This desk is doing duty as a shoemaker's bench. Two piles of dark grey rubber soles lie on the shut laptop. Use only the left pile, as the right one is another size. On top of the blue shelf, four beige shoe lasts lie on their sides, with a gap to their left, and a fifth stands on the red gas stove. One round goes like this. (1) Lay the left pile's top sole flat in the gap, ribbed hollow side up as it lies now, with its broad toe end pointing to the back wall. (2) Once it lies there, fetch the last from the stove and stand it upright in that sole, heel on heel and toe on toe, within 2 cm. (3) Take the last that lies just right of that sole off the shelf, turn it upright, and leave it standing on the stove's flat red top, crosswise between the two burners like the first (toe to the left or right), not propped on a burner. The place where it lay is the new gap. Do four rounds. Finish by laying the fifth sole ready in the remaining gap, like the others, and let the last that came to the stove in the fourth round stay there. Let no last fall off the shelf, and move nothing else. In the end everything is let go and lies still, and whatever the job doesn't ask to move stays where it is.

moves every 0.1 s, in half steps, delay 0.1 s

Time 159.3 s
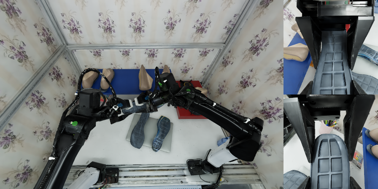C549 R491616332411546497477460589052 L486615329575545548530542414053

L500502500500500500460
hold
hold
R500496500
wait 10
R500496500500500502524
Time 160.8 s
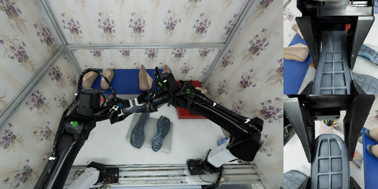C549 R491616332411546498477460589052 L486615329575545548530542414053

R500496500500500502524
R500498500500500502521
R503506495 L502486500
R506512492497498495500 L504476501507504496490
R507512494497498495500 L504476501507504496490
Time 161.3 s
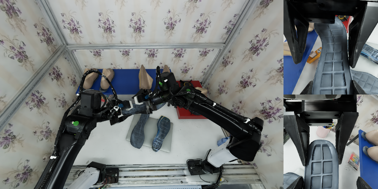C549 R490614333410543499479458588075 L485618329574548547530539413053

R530500495497498495500 L504476501507504496490
R552486496497498495500 L504476501509504496490
R586464501 L506478499507504496490
R607444502501500498500 L506482499507504496490
R607442535508510490520 L504488499
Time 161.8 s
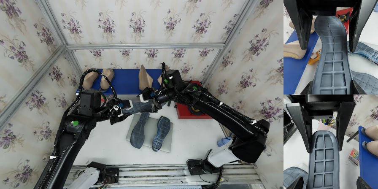C549 R500609336410544501481459589075 L485616329575547547530540413053

R599454563514520480520 L500494500
R596474595517532467511 L495486513496488501490
R597506619514544456500 L492476527492476500490
R608540631510550444500 L482458554483454498490
R620558630507552441500 L471456570474436496490
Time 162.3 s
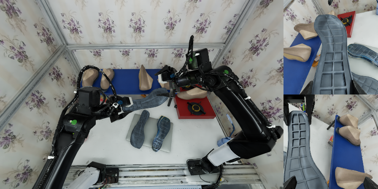C549 R520593354418549529496444583094 L486609332573544552535541416053

R632576626502550438500 L460464593471418488490
R636586618498548437500 L448476604470406484490
R635602613493542436500 L443508616472402478490
R634614609490538437500 L439524625480400474490
R634624600484532438500 L438546623487406472490
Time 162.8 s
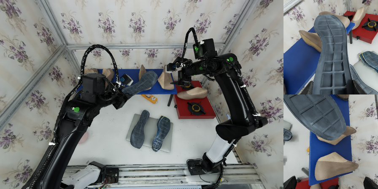C549 R544602378451569553504441580094 L482604349549548572572523435053

R635626594482530440500 L439556619495412470490
R634628584479526445500 L444564603502420471490
R633630576477522446500 L447560590506428474490
R632632566474518449500 L451542571511438477490
R630638558470516449500 L454528560515444478490
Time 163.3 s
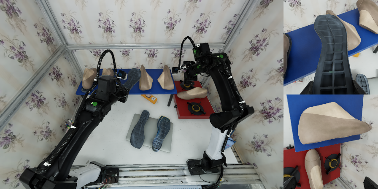C549 R569622395484583553503447585094 L475618365525549584594507468053

R625630543469514454500 L457516547516454482490
R620622532470512458500 L463514537515460486490
R607608520471508462500 L469508528511470493490
R600604514472506466500 L474504520510476498490
R584598507472504469500 L478504513506480501490
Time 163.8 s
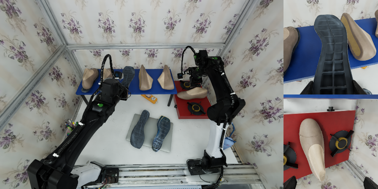C549 R590639403508590542502457590094 L472620370515543589599500483053

R573592504473504473500 L479506509504484501490
R558580501475502479500 L479510509503484503490
R547572499478500483500 L479512509503486503490
R534558496480500486500 L481510506503486503490
R523546495483498490500 L487508505501490504490
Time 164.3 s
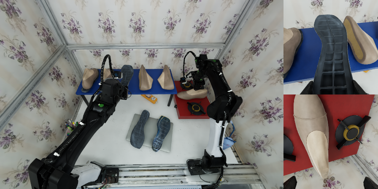C549 R599647404517592536501464593094 L471621371512541591599500487053

R515542493484498491500 L490502502500494502490
R513542493484498493500 L494500501
R511544493484498493500
R511544493484498493500
R510538491487500495500
